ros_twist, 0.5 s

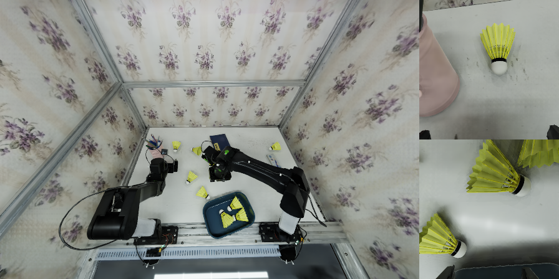R 235 0 121, 8 9 -99, 14 -99 -8, 49. L 380 300 78, 88 2 -47, -2 -100 -9, 89. Camera -58 53 791, 65 -2 -76, -2 -100 1

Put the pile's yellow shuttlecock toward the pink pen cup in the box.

right_twist: {linear: {x: 0.138, y: 0.023, z: -0.009}, angular: {x: 0.04, y: 0.07, z: -0.39}}
right_gripper: {position: 0.050}
left_twist: {linear: {x: 0.000, y: 0.000, z: 0.000}, angular: {x: 0.00, y: 0.00, z: 0.00}}
left_gripper: {position: 0.089}
